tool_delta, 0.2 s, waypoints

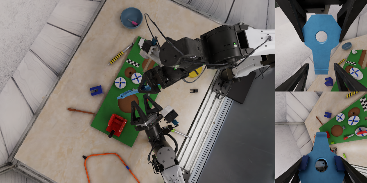R 39 525 90, -60 74 -29, 63 67 40, 82. L 12 579 43, -39 -19 90, 62 67 41, 62. Camera 845, 0 99 13, 100 0 0

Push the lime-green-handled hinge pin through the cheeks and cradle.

R500500500500500500458 L498506491496497494501
